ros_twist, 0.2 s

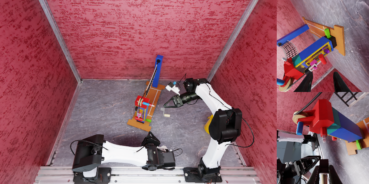R 312 -107 239, -18 89 -42, 54 -26 -80, 14. L 167 -4 150, 87 0 -49, -43 49 -76, 35. Camera -127 61 893, 64 -1 -77, 0 -100 1

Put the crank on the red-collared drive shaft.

right_twist: {linear: {x: 0.013, y: 0.024, z: 0.002}, angular: {x: 0.02, y: 0.00, z: -0.02}}
right_gripper: {position: 0.000}
left_twist: {linear: {x: 0.000, y: 0.000, z: 0.000}, angular: {x: 0.00, y: 0.00, z: 0.00}}
left_gripper: {position: 0.036}
